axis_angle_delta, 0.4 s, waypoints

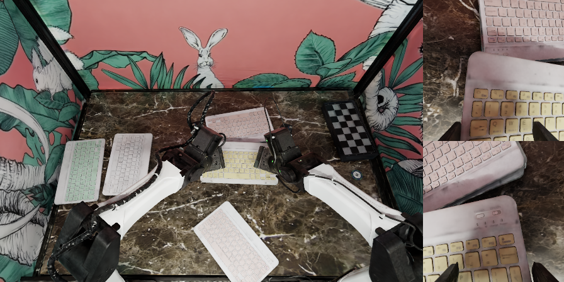R 379 -140 107, 50 10 -86, -21 -95 -23, 66. L 378 51 121, 49 -21 -85, 8 -96 28, 66. Camera 38 31 865, 48 2 -88, 0 -100 -2

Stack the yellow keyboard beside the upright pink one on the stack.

right position: 5.3 1.7 1.5; rotation: 0.40 -0.02 0.92 16.2; gripper: 6.6
left position: 4.3 -6.9 1.4; rotation: -0.74 -0.26 0.62 9.0
